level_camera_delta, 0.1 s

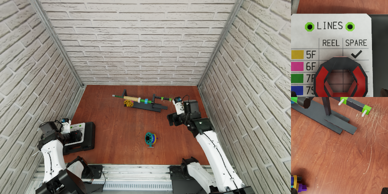R 181 647 381, -22 74 63, 95 0 33, 93. L -463 770 298, -10 87 48, 98 -1 22, 93. Camera 881, 0 78 63, 100 0 0

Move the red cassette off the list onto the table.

R500500500500500500500 L496506509501499501500
